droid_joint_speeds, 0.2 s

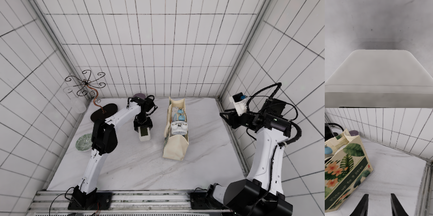R joints -34 77 82 -58 -51 -44, 328 -367 313, 74 44 -51, 49 -87 -2, 32. L joints -32 140 129 -84 3 -43, 384 63 60, -10 0 -100, 21 -98 -2, 68. Camera -54 -59 800, 65 0 -76, 0 -100 0

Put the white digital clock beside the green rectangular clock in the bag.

[0.00, 0.00, 0.00, 0.00, 0.00, 0.00, 0.65, -0.02, -0.27, -0.23, 0.24, 0.01, 0.18, 0.33]
